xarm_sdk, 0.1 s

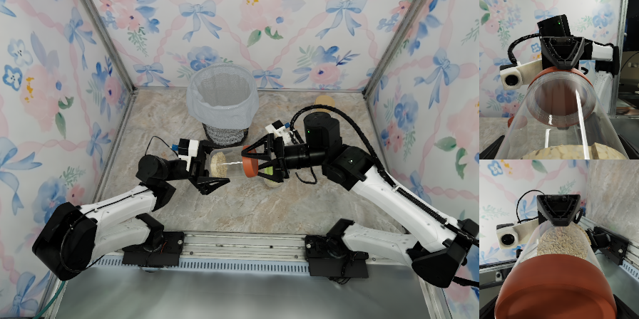R 136 -15 333, 0 96 -29, -2 -29 -96, 88. L 141 53 310, -1 -96 26, -100 2 2, 92. Camera -190 1 884, 52 2 -85, 3 -100 -1
right.set_servo_cartesian([136.4, -14.9, 333.3, -106.9, 1.3, -0.5])
right.set_gripper_position(801)
left.set_servo_cartesian([140.6, 53.5, 310.3, 4.0, -74.8, 85.3])
left.set_gripper_position(840)

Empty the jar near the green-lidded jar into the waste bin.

right.set_servo_cartesian([136.3, -14.9, 331.0, -107.2, 1.4, -0.5])
right.set_gripper_position(430)
left.set_servo_cartesian([140.9, 53.5, 310.4, 3.9, -74.7, 85.3])
left.set_gripper_position(482)
